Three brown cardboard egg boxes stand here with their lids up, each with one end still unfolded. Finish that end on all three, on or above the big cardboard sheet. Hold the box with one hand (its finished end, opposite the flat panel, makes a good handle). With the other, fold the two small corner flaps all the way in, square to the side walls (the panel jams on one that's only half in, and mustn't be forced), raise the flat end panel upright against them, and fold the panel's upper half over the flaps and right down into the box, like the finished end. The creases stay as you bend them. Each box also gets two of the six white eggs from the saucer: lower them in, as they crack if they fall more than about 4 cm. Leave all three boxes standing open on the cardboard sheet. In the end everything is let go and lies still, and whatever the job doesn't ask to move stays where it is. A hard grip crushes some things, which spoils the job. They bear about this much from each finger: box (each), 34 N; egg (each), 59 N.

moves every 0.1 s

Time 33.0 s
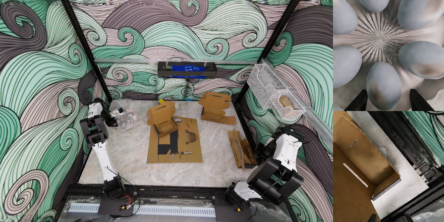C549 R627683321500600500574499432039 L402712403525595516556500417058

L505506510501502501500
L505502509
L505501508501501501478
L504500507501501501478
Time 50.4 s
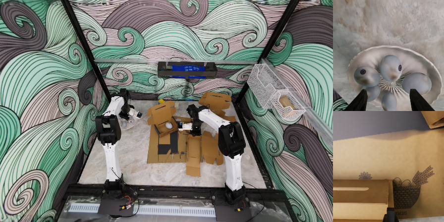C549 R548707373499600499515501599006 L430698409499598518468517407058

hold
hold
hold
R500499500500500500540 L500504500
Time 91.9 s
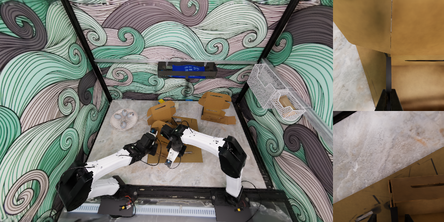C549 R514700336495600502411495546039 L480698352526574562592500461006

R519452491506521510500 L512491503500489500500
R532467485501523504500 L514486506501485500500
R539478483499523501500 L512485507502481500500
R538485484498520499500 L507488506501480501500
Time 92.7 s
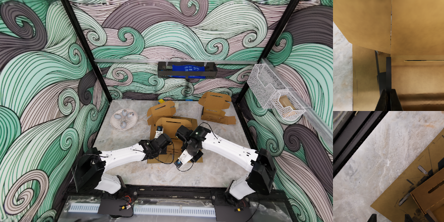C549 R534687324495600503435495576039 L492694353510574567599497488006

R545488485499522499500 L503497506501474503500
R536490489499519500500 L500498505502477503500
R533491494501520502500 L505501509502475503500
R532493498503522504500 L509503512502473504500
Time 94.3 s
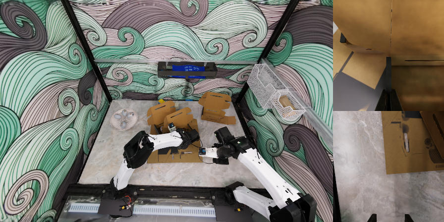C549 R567687326486597522509479597039 L512702365476575562590493544006

R504492513509509507500 L488501501501499508500
R504493513509509506500 L488501501501499508500
R505493513509509506500 L488501501501499508500
R505493513509509506500 L488502501501499508500
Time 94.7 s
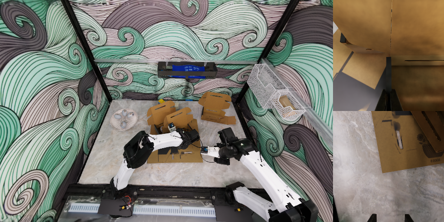C549 R569687327485595526517477596039 L512702365475575562589493544006

R505492513509508506500 L488502501501499508500
R504492513508507505500 L489502501500499508500
R502492512507505504500 L490501500500500506500
R500492511507504504500 L493499500500500504500
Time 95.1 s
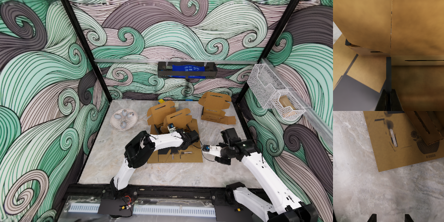C549 R571687328484594529523475594039 L510703365471573562590498544006

R499492509507502503500 L497497501
R499492509507502503500 L498498501
R499492509507502503500
R499492509506502502500
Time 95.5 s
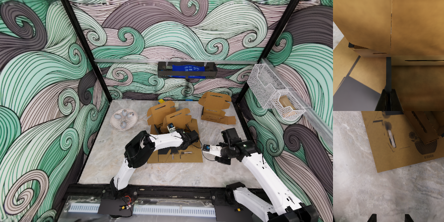C549 R571686329483594531524474593039 L509703366470572562589499545006

R499494508505502502500
R499496505503501501500
R500497504
R500498502
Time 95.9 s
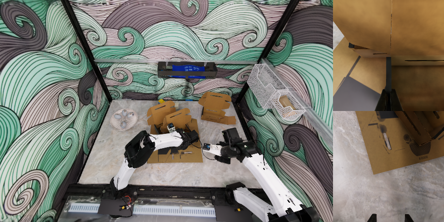C549 R571685330482592534526471592039 L509703366469572562589499545006

hold
hold
hold
L501499500500500499540
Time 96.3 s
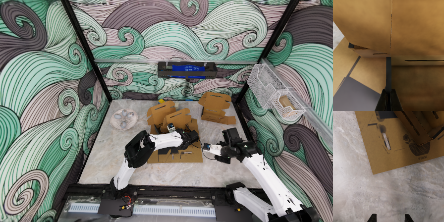C549 R571685330482592534526471592039 L509703366469572562590499545014

L501499500500500499540
L501499500500500499523
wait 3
R500499503501502501500 L501496500
R500499507501503501500 L501492499501500498500
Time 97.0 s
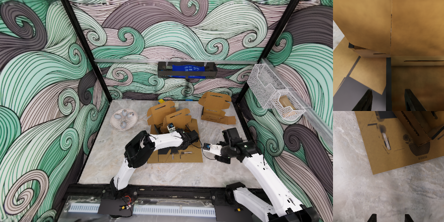C549 R571685331482592534526471592039 L509703366469572562590499545045

R499499517502508503500 L502482498502501495500
R499499526503513505500 L503472496504501493500
R499497539505518507500 L497464492504504492500
R499495548507522509500 L490463487502507494500
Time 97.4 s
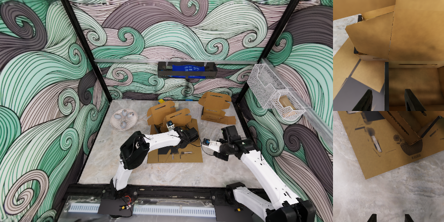C549 R571686337483592536538472588039 L508694365475571565590491543045

R499494539507518507500 L490477488500506497500
R499492538508518507500 L483486488498509501500
R499490539509519507500 L474494486495512505500
R500492539508518506500 L470498485494512506500
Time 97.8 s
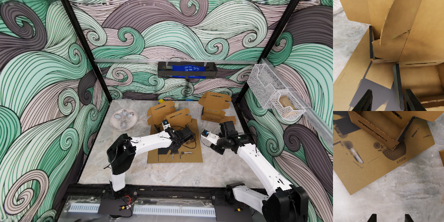C549 R570686347483589543554472579039 L501688361479572567593493536045

R501494540507519505500 L467493493494514505500
R502493539507519505500 L467494500494516505500
R502492541508520506500 L463498502493518507500
R502493541508520506500 L465500509493519508500
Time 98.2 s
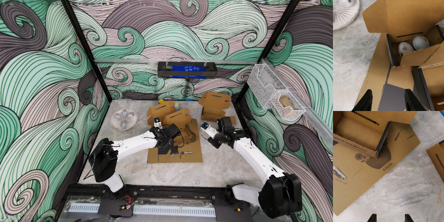C549 R570686357486587548568473568039 L486684362482574565597500526045

R502493541508520506500 L470500515493521507500
R501492541508520506500 L472501519493522507500
R502492532507515504500 L485502514495518505500
R502492532507515504500 L487501515495519504500
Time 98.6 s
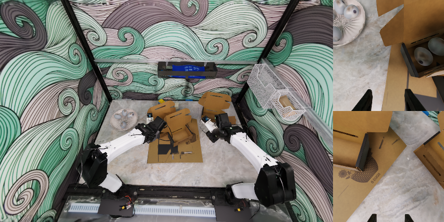C549 R570686366490584553580476555039 L474683367485576563599509513045

R502493533507516504500 L486501519495520504500
R502495538507517505500 L478501524495521504500
R502495532506514504500 L483500519497518503500
R502495532507515504500 L487499519497520503500
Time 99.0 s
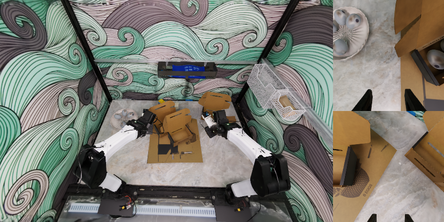C549 R570687374493583556588478543039 L464683374488579560599515500045

R502495534507516504500 L486499521496521503500
R502496539507518505500 L480497526496522503500
R501496533507514504500 L486495524498518501500
R502497532507515504500 L490495526498520501500
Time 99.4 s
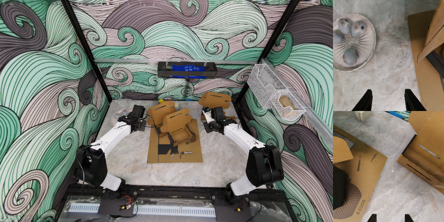C549 R571688382497581558594481530039 L454682380492582557597519486045

R502497534507515504500 L489498527497521502500
R502497539507517504500 L482498531496522503500
R502498533506514503500 L485499525497518502500
R502498532506515504500 L487500524496520503500
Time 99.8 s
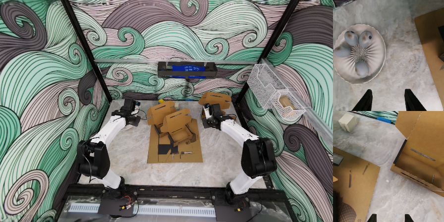C549 R571689391502580560597485517039 L445680388496583555593523473045

R502498534507516504500 L487502524495521503500
R502499540507518505500 L481503529495522503500
R503500531506515503500 L486504522496517502500
R503500532506516503500 L490510522495518503500
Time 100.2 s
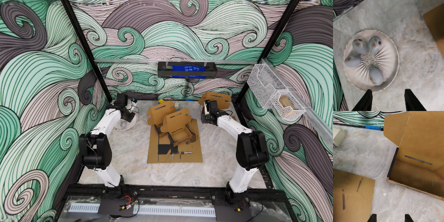C549 R572690400507578562599490502039 L436680396498585552587527459045

R503500534506517504500 L493515526494520504500
R502500538507518504500 L491517531493520504500
R503503534506517504500 L489525532493519505500
R503503529505516503500 L493529531492519506500
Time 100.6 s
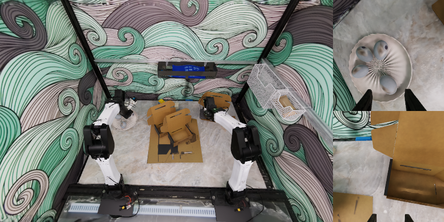C549 R572691410512576563599495487039 L430684405499589546578530445045

R503501526505515503500 L498531530492519506500
R503500519504511501500 L502525522494515503500
R503502512502509500500 L501524517495512503500
R503503507501507499500 L501520514496510502500
